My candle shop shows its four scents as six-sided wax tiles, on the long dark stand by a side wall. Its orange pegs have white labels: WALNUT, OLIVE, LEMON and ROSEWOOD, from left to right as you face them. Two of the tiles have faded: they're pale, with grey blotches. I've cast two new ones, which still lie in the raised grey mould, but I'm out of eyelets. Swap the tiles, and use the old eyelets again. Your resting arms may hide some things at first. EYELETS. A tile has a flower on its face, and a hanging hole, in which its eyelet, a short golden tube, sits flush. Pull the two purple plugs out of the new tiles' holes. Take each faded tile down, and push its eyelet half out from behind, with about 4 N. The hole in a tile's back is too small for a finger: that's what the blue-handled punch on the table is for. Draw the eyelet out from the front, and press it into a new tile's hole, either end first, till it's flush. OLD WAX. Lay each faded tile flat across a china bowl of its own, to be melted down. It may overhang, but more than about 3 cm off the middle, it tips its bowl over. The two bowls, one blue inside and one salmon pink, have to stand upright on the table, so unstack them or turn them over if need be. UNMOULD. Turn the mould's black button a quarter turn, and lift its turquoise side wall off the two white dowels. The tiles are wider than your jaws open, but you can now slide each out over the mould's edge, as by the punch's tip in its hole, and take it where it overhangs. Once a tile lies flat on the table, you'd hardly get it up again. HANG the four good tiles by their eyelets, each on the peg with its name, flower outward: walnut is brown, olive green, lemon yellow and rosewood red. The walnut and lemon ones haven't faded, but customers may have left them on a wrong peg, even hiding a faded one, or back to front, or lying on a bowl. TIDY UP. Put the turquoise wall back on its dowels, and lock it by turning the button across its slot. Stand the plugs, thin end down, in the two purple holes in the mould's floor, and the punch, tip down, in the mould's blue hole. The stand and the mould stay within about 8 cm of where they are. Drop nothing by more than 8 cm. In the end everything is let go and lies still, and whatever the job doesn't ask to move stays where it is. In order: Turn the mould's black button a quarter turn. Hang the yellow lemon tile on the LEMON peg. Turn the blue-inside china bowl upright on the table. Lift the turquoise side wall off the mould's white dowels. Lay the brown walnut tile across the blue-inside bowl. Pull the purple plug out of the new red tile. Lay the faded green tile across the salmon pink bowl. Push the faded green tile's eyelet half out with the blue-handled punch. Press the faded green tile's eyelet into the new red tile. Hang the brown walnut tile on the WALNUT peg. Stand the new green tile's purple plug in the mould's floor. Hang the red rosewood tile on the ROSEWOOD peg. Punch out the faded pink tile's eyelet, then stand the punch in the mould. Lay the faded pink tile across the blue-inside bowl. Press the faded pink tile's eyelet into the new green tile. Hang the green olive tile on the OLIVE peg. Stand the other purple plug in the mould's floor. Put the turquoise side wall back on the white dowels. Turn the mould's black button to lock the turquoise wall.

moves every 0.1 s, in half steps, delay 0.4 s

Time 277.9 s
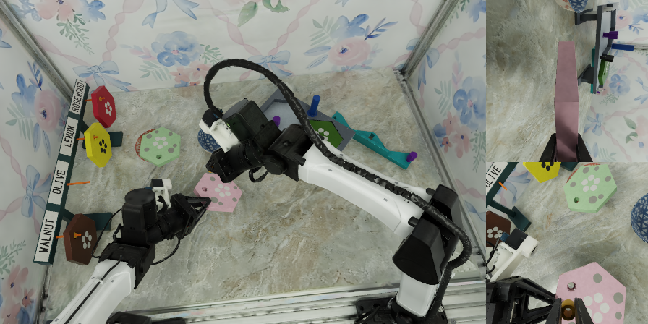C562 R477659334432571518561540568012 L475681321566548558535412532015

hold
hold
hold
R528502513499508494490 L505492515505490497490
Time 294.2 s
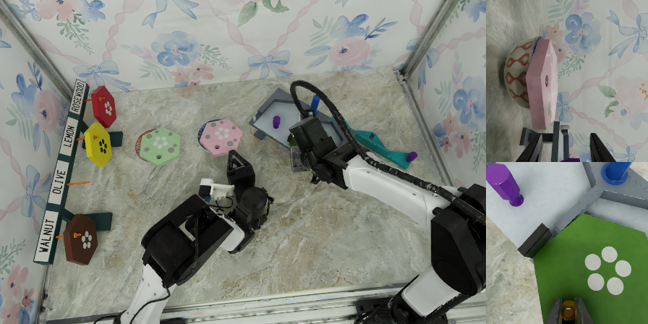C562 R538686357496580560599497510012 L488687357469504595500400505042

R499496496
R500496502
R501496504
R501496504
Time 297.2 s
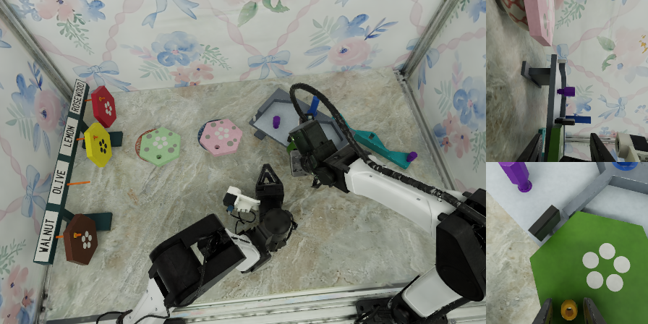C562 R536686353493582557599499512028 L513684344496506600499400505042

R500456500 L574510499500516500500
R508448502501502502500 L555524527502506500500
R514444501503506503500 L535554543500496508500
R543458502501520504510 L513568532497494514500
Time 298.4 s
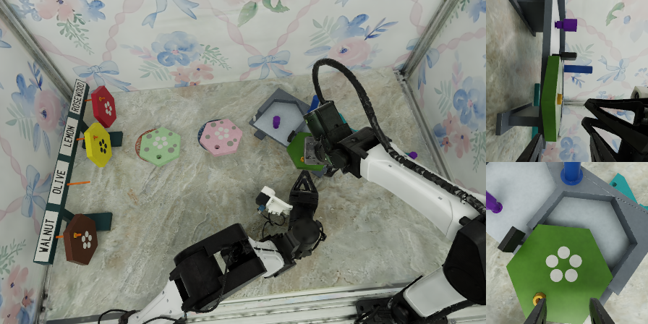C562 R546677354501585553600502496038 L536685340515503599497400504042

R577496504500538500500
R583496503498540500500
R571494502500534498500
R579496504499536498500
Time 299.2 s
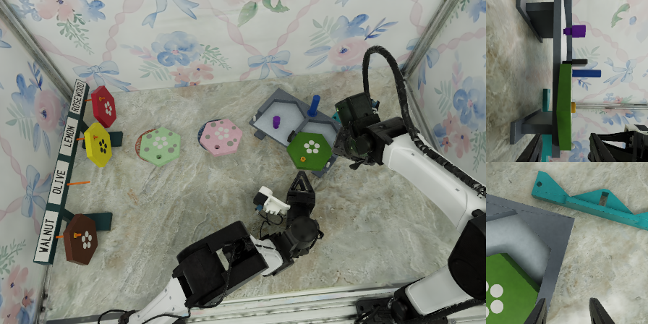C562 R568678355516588544592503460038 L534689342514505599502400505042

R577516504495534497500
R583520505493536496500
R585522503493536496500
R582520503493534494500
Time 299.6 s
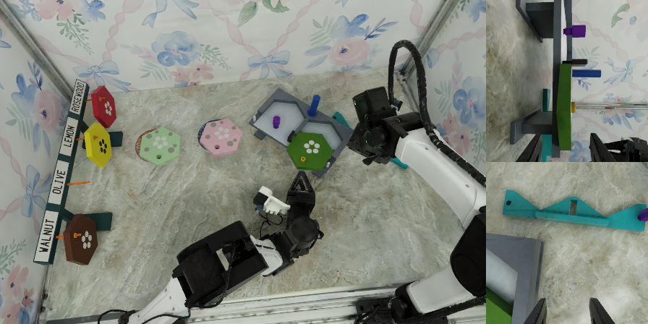C562 R579678356522589541584504445038 L534689342514505599502400505042

R586522501493534496500
R586522500493536496500
R582520501493534496500
R576526501493530496500
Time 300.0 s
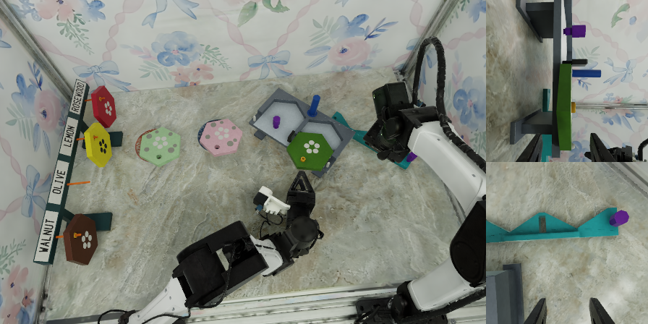C562 R591680357528590534572504431038 L534689342514505599502400505042

R564532500491524496500
R555534501493520494500
R549530501493518494500
R536528502495512495500
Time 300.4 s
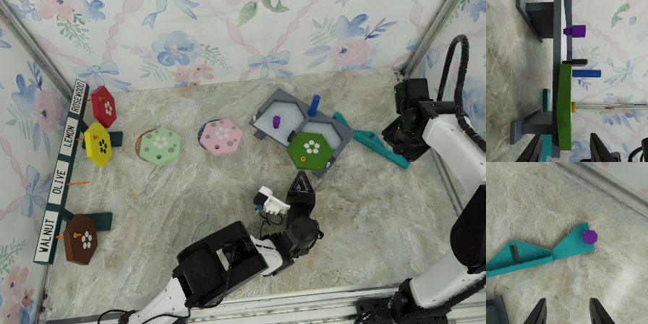C562 R604682358532591526559503419038 L534689342514505599502400505042

R529526507497508493500
R523526507497504493500
R521528507499502494500
R519530505497502493500
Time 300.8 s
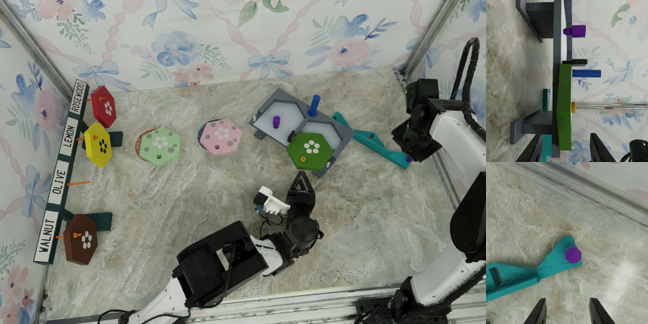C562 R611686357533592520551500414038 L534689342514505599502400505042

R520532503497502493500
R519538498493502494500
R516538493493502494500
R514534491491500494500
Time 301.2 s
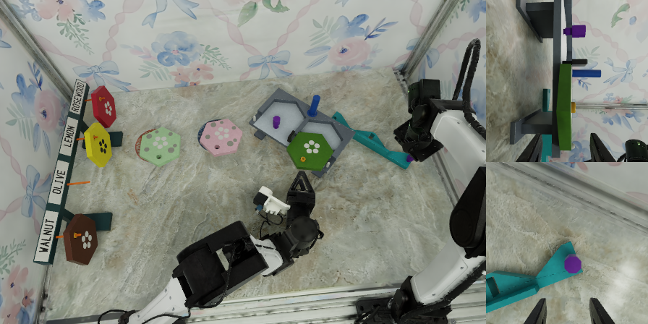C562 R613687359534592521549501413038 L534689342514505599502400505042

R511528488493500494500
R511526488493500494500
R511526488491500494500
R511524488491500494500
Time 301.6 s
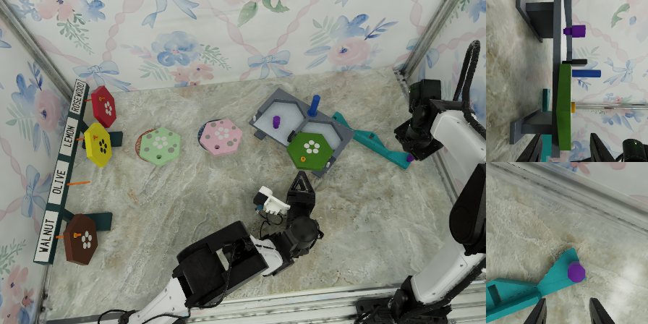C562 R614689360534591521548503412038 L534689342514505599502400505042

R511520490493500494500
R508514492495500497500
R505506495
hold
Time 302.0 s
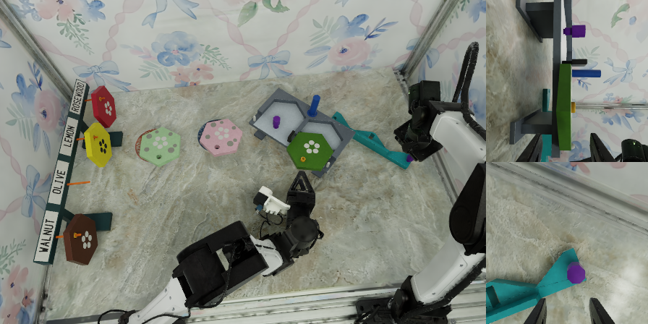C562 R615690360535591521548502412038 L534689342514505599502400505042

hold
hold
hold
R505514503 L504500511500498498500
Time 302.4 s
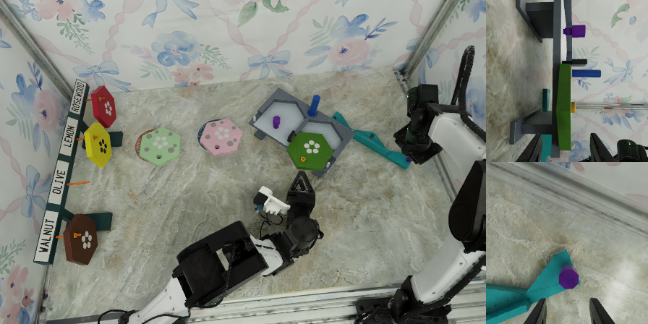C562 R616692359536591518548499412038 L534688342514505599502400505042

R512528509 L509502525501494496500
R514536509 L511506533501492496500
R514538509 L505522538500490500500
R512532511 L493544539496490507500
R509528512 L489550537495490511500
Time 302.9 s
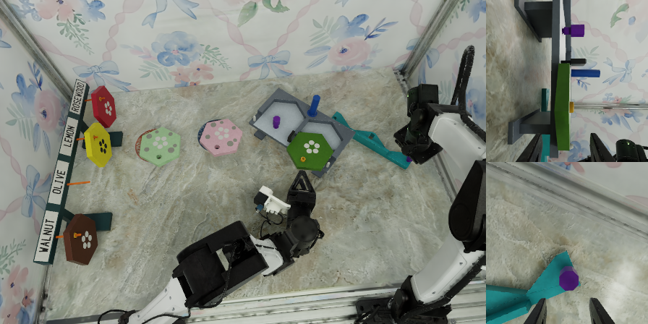C562 R616693359537591519548499412038 L535687342514504599500400504042

R506518512 L488546526495492513500
R502510509 L490540524495492511500
R499502506 L490538524495492513500
R497500503 L490540526495492513500
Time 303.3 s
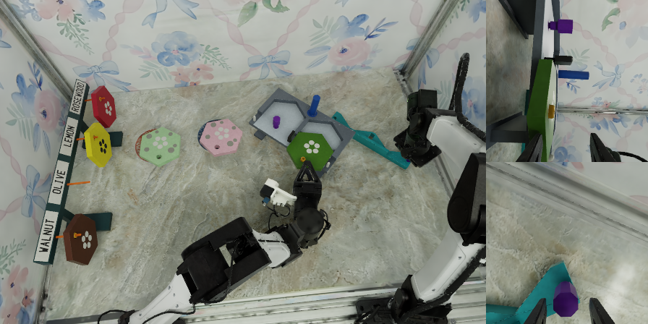C562 R619699360537591517548497412038 L538684347511500599494400501042

L489540528495492513500
L487540530494492515500
L487542530494492515500
L486542525494492515500
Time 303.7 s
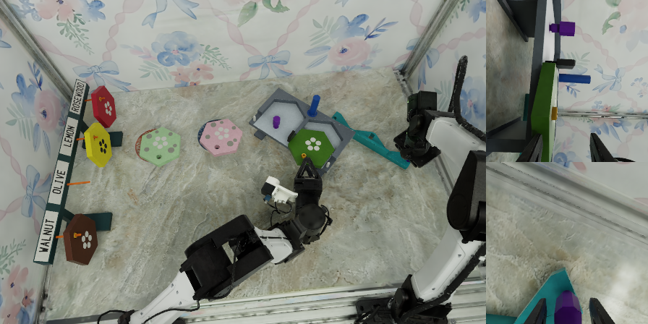C562 R620701361537591518548498412038 L538684350508499600493400500042

L485542519494494515500
L484544515494494515500
L485542513494494515500
L485542513494494515500
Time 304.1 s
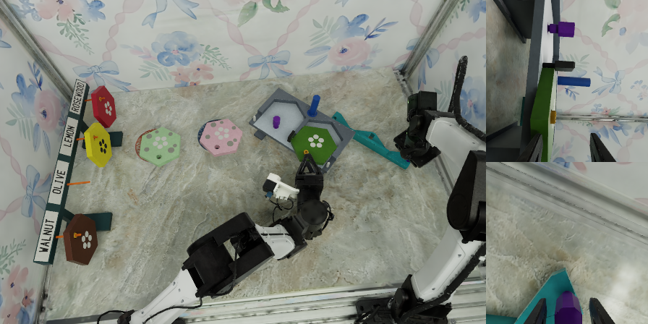C562 R620701361537591518548498412038 L539684353506499600492400499042

L485542513494496515500
L485536511495496513500
L490524508496498509460
L498510500497500503460
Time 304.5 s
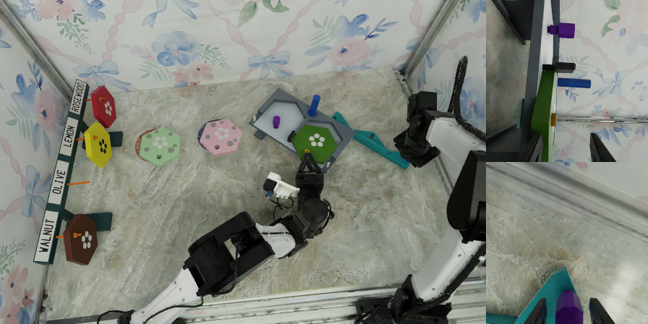C562 R620701361536591518548498412038 L539684353505499600493400499042

L508500494500502500480
L508498492500502500487
L508498492500502500487
L505498495500502500487
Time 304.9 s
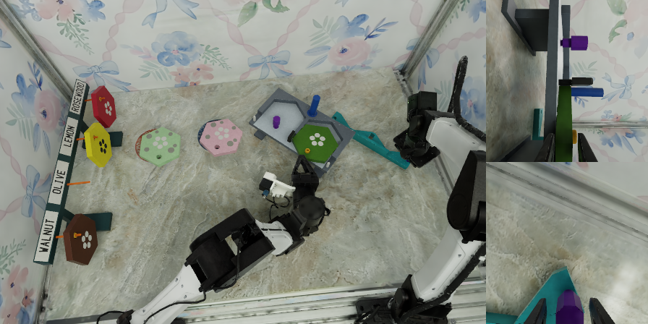C562 R619701361536591518548499412038 L536689356502501600499400501018

L503498497
L503498497
L503498497
L503498497
L503498497
L503498497
L503500497
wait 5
R502500500500500500462 L500500498500500500523
R500500500500500500462 L500498498500500500523
R500500500500500500482 L500498500500500500519
R500500500500500500482 L497496503
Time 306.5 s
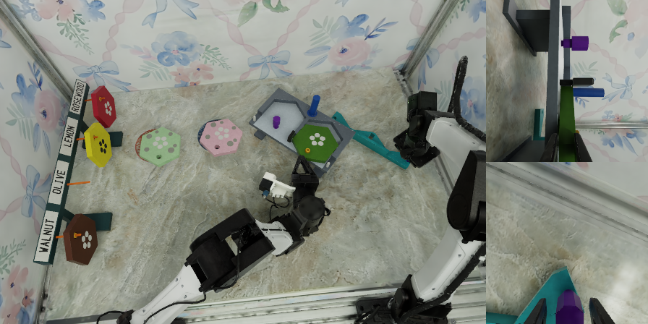C562 R619701361536591518548499412038 L536689356502501600499400501015

R500500500500500500482 L492496508
L492496508
L495496505
L497496505
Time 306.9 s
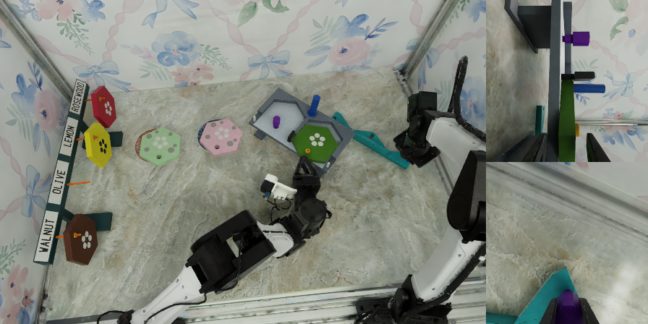C562 R619701361536591518548499412019 L537690354503502600500400502036

L497496505
L497496503
L497496503
L497496503
R500494500 L505496503
R500490500 L512496501500502498500
R500486500 L521496499
R500482500 L527496498500504498500
R500478500 L531498497500506498500
R501474502 L534504494500506500500
R501470504 L535512492498506500500
R501466504 L537516490498508501500
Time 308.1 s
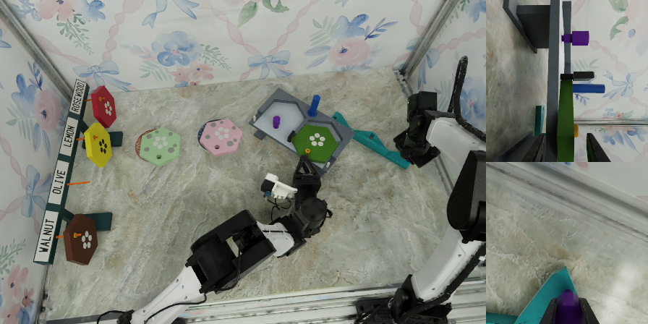C562 R619701361536591518548499412019 L537689355503502600500400502036

R501464506 L542516489498510500500
R502462509 L546516488500512500500
R502462509 L548516487500514498500
R502464511 L555514486500516498500
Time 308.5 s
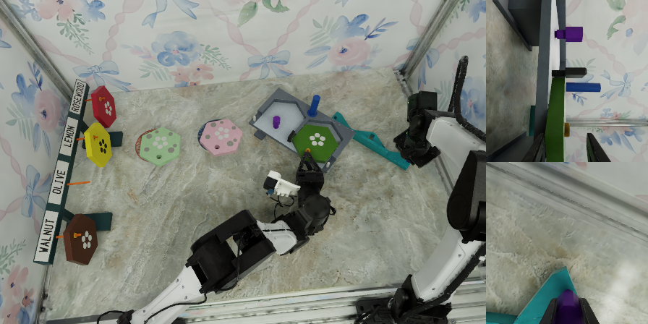C562 R619701360536592517548498412019 L539687356502501600499400501036

R502468509 L560514487500520498500
R502470511 L563514486499522498500
R502470511507500497490 L563514486498524500500
R502470511507500497490 L560514487500524498500
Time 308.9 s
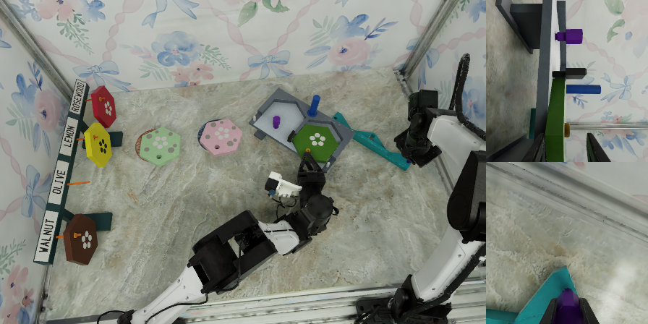C562 R619700360536592516548497412019 L539687356499501600499400501036

R502474511 L560514487500524498500
R502482509 L560514487500526498500
R501494504 L558514487500526498500
L558514487500526498500
